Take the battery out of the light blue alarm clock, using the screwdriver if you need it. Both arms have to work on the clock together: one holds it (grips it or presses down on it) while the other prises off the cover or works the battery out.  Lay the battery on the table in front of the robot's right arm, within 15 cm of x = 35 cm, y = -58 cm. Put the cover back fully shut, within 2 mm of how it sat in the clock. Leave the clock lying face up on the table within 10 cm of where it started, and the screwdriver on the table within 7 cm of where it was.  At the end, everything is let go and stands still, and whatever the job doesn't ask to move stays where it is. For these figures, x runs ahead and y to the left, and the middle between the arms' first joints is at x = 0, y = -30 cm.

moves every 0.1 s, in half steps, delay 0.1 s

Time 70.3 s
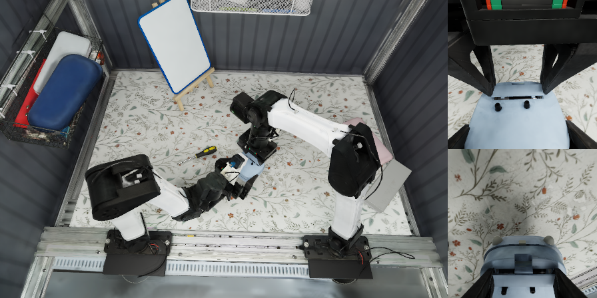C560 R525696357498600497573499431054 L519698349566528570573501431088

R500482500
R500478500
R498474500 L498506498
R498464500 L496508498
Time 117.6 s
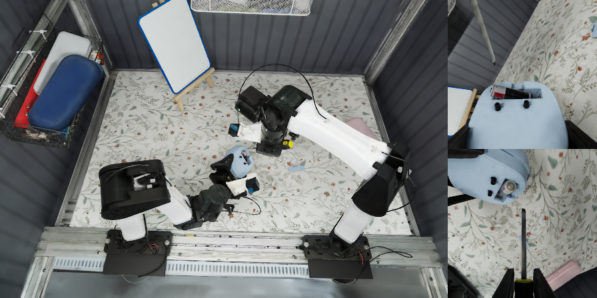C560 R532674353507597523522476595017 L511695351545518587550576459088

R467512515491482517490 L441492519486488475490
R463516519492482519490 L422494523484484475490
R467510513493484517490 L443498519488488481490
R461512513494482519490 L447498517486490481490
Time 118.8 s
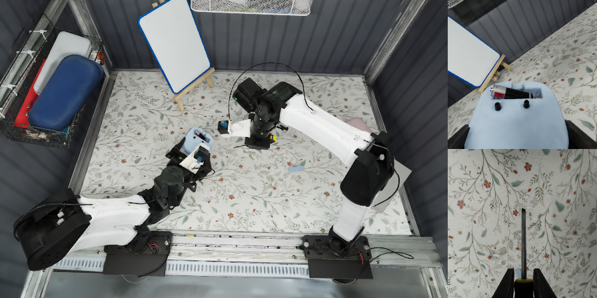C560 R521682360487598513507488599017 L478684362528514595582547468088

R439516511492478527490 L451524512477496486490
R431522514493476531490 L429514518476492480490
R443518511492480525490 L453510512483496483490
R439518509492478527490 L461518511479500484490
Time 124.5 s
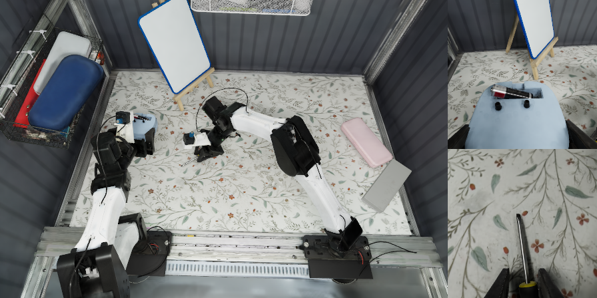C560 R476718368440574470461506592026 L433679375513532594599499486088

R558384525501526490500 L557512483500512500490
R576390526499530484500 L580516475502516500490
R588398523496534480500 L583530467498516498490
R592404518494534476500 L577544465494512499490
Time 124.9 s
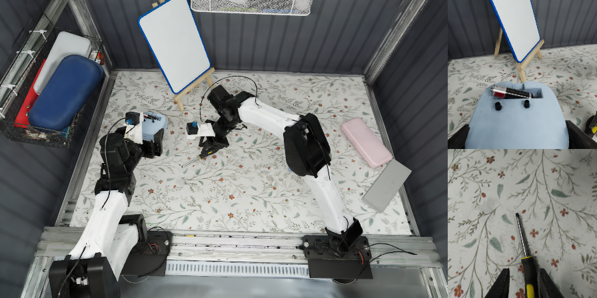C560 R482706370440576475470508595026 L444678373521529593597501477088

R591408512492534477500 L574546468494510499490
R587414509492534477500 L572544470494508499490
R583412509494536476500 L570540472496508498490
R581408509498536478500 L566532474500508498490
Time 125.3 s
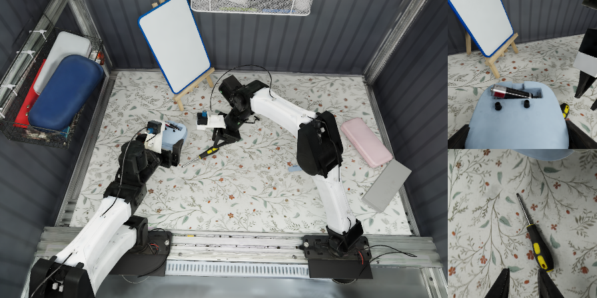C560 R493698371447582478485517597026 L459683368533532589594500466088

R577412506498536478500 L566528476502506498490
R575418504498536478500 L566526478502506498490
R572424502498536478500 L568524478502506498490
R568434498498536478500 L567520480504506496490
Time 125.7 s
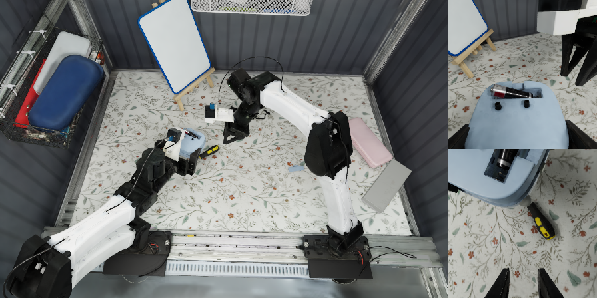C560 R502692371453586481501522598026 L474686363542533585590500456088

R568440496498536478500 L566520478504506496490
R566442494500536478500 L567514480505506494490
R563450491498536478500 L568512478507508493490
R563458487498538478500 L571508480507508491490
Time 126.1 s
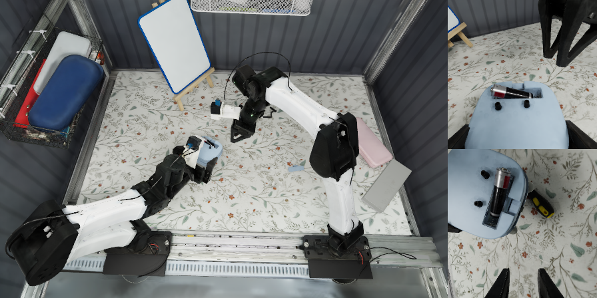C560 R508688370460590484517524596026 L487692359548536580585501448088

R563464483496538476500 L573500482507508489490
R563468483496538476500 L577494483507508487490
R561466485498536476500 L581486485509510487490
R563466483498536476500 L583484485509510485490
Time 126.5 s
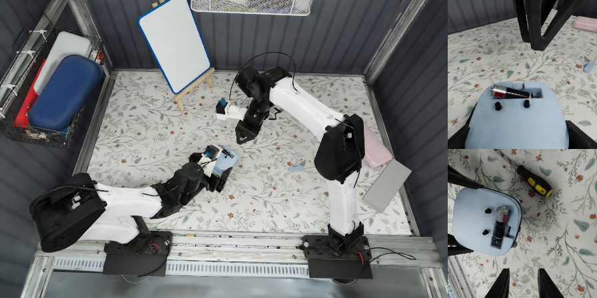C560 R514687367468594485533526591026 L500697354555537575580502440088

R561466483498536478500 L583490483507512487490
R557466483498534478500 L579492483507512487490
R553468483500530480500 L571494484505510490490
R547468488501526484500 L555492485505508490490
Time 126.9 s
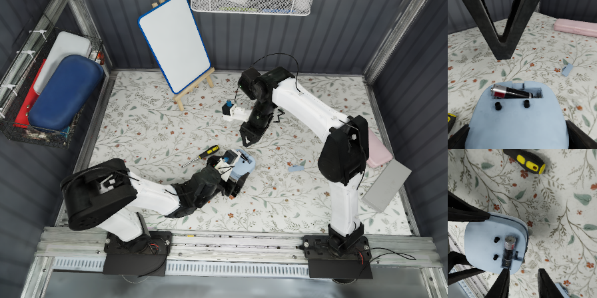C560 R519687365476596485548525584026 L514698350562535570574502433088

R545472482501526484500 L531490491503502492490
R542476480500528482500 L510490497503498492490
R534482477501526484500 L500492500501496494490
R526484480503522486500 L498496500
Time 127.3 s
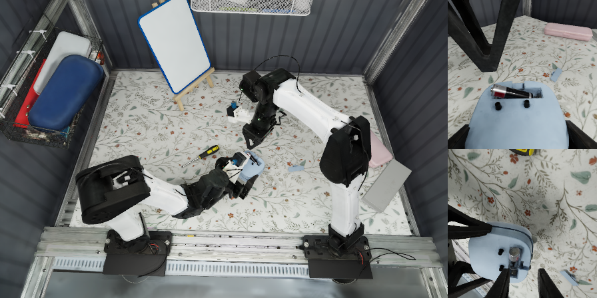C560 R523688363482597484559524577026 L519697349565533569572501431088

R519482484505516490500
R509478489507510493500
R505476494510508497500
R504478496510506499500
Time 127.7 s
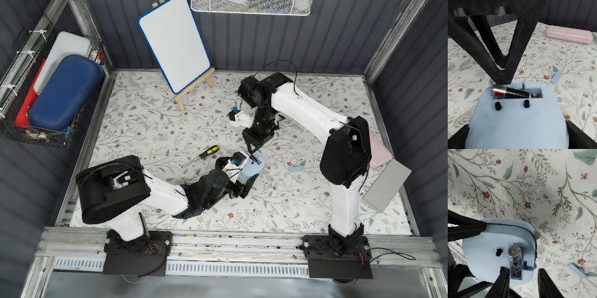C560 R523691360486597482565522573026 L520696349565531569573500432088

R502480496510506499500 L496504498
R500480496512504501500 L496506498
R502476500512504501500 L496506498
R506472503512504501500 L496508498
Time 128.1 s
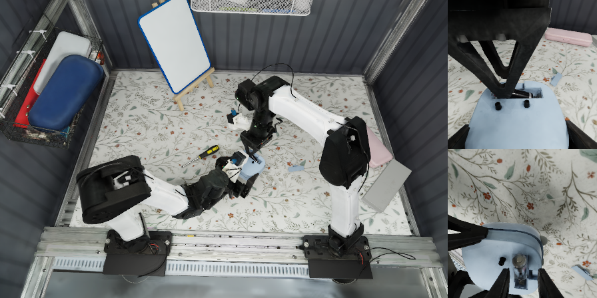C560 R522693359487597482565522572026 L520696349565530570573499432088

R509466507512504501500 L496508498
R509466507512504501500 L496508498
R510466505510502501500 L496506498
R508470503510502501500 L498504498
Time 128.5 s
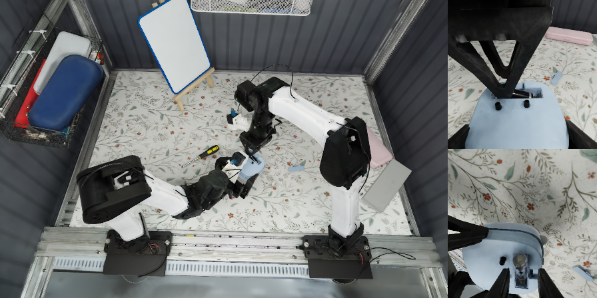C560 R522692359487598483566521572025 L519697349565531570573499432088

R506480503506502501500
R504492502
hold
R502504500
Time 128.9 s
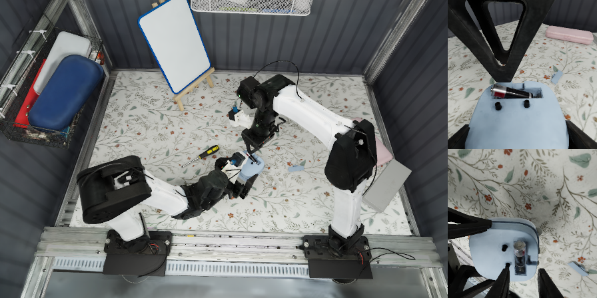C560 R523689359486598488566519573025 L519697349565531570573500432088

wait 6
R500510496
R499518492498500498500
R497526490
R495528490498500498500
R490528495
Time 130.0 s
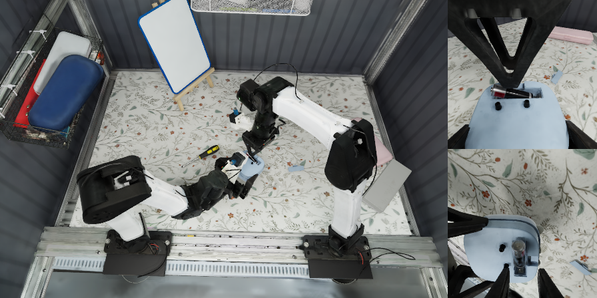C560 R524691358488598485567519572025 L519697349565531570573500432088

R488528497
R488524499
R488516501
R486508503504498504492
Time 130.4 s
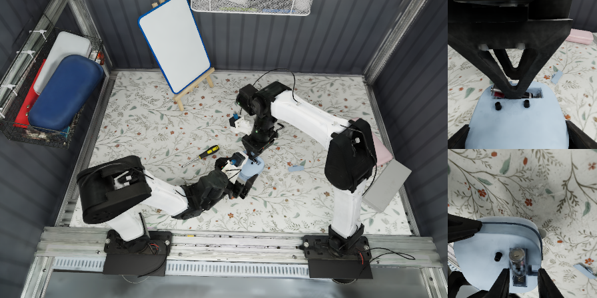C560 R524695357488598484567519571025 L519697349565531570573500432088

R486506503504498502492
R482506506502498502495
R481506510
R481506512
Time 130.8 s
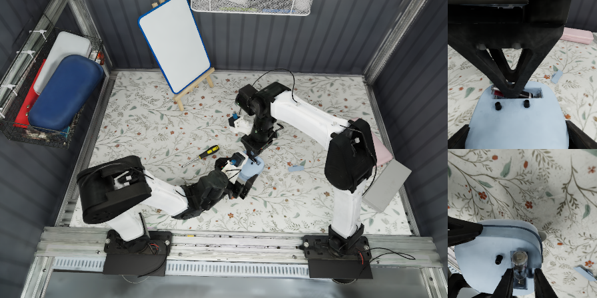C560 R523695357487598485567519572018 L519697349564531570573500432088

R477506514
R477510514
R479510512
R482512506
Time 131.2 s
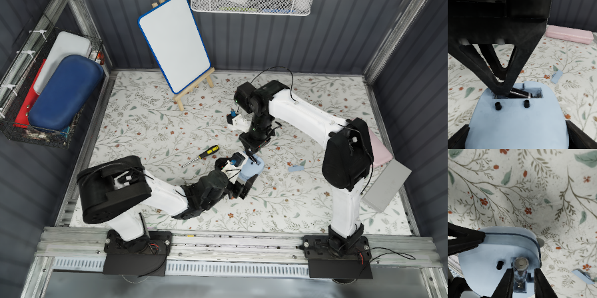C560 R521694360486598487567519572018 L519697349564531570573500432088

R486514501
R488512501
R490512501
R490510501
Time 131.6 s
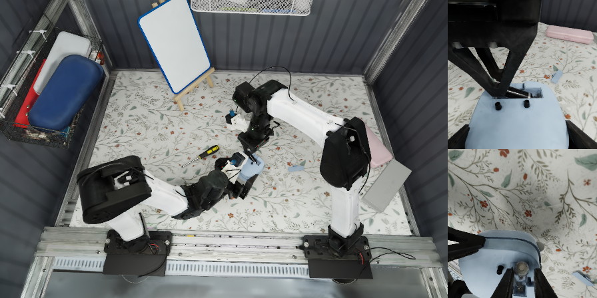C560 R520695360487598486567519572018 L519697349564532570573500432088

R490510501
R488510501
R490508501
R492504503
R496500502
hold
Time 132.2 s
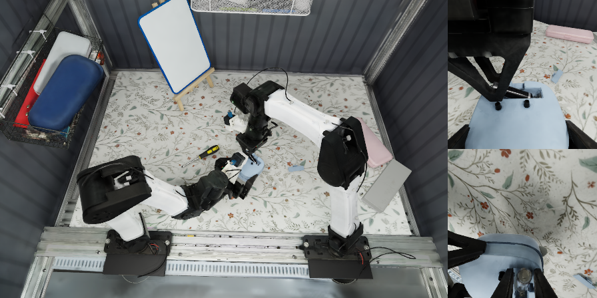C560 R519696360487598486567519572018 L519697349564532570573500432088

hold
hold
R500502500500500500495
R500500500500500500495
R500500500500500500494
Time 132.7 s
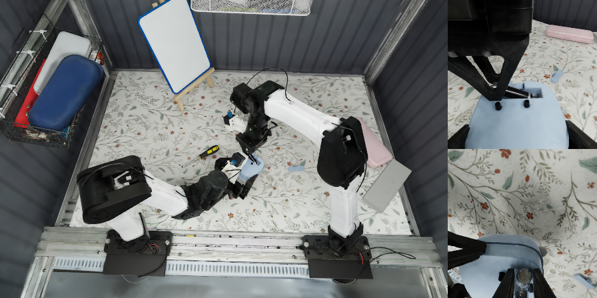C560 R519696360487598486567519572015 L519697349564532570573500432088

hold
hold
hold
R500500500500500500505
hold
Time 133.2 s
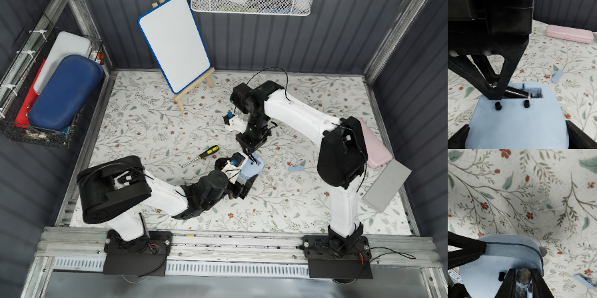C560 R519696360487598486567519572014 L519697349564532570573500432088

hold
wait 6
R498490504
R497478506
R499468506
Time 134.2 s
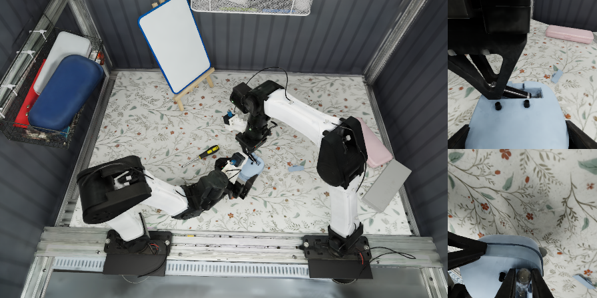C560 R519695361487598486566519572013 L519697349564531570573500432088

R504462502
R514462495
R520462494496500494500
R552472494494500495500
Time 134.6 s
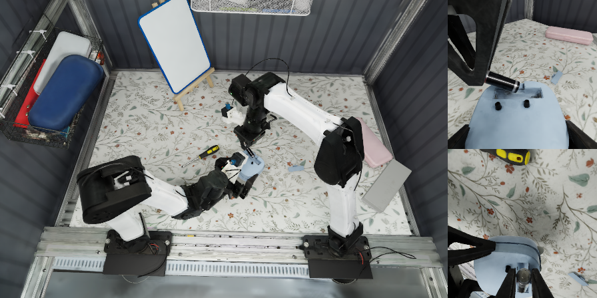C560 R517689363485598489566519573013 L519697349565531570573499432088

R580482497494500495500
R576490496494500495500
R588486497
R588478495
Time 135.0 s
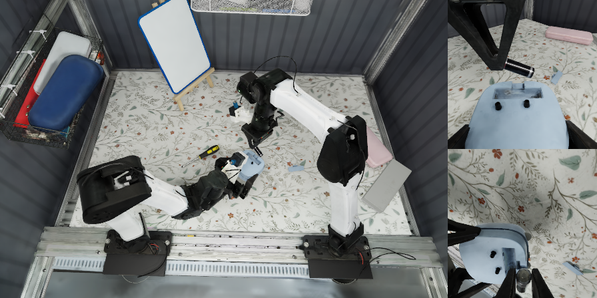C560 R525689364488598485568520570013 L519697349565531570573499432088

R600480494504494502500
R576480498506494503500
R577490504506494501500
R579498503506492499500
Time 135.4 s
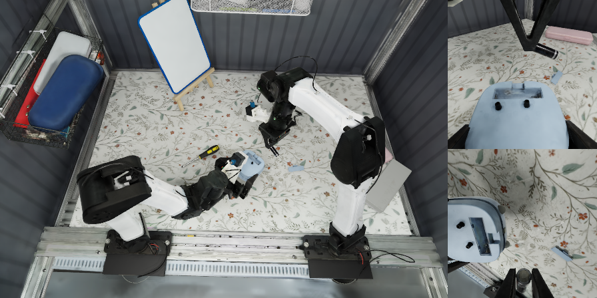C560 R537689364488598484569520570013 L519697349565531570573499432088

R590506500506492497500
R572498500506494497500
R573500504508494497500
R573508506510492495500
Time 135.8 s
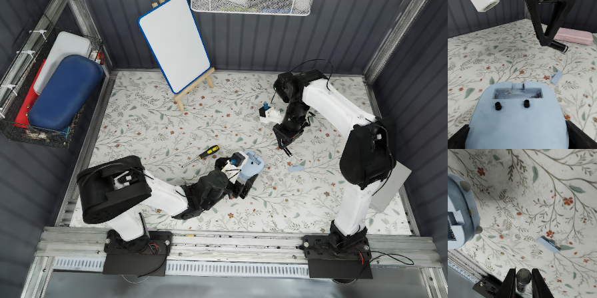C560 R549691365490598483569520570013 L519697349565531570573499432088

R586520501507492491500
R570510502507494493500
R569512506507492491500
R571518506509490489500
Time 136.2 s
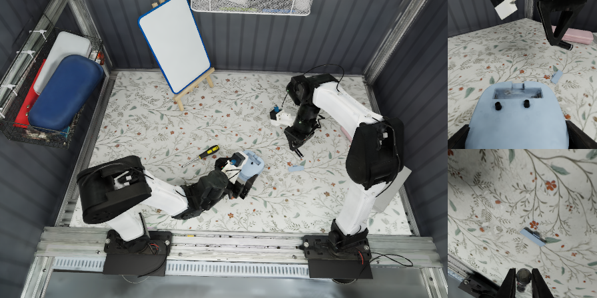C560 R559696366493598483569517570013 L519697349565531570573500432088

R583528503507490487500
R568520500507492489500
R571518506509494489500
R573522508509492487500
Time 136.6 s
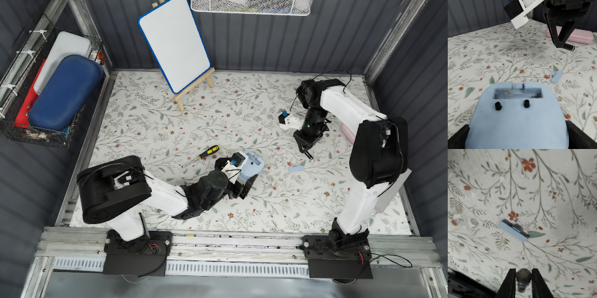C560 R568701367499599484568513572013 L519697349564531570573500432088

R585530505507492485500
R571520504507494487500
R567528504505492488500
R558534503505492488500
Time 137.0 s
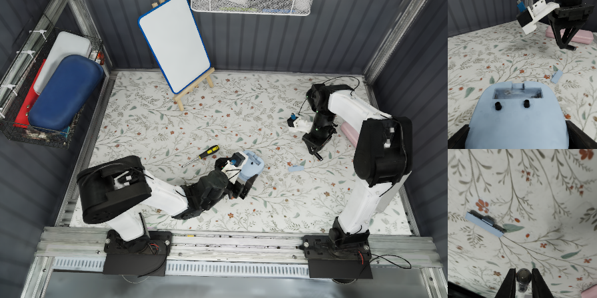C560 R578706368504599486568507573013 L519697349564531570573500432088

R558540499503492490500
R546544496501494492500
R532544497499496494500
R520542496498496496500
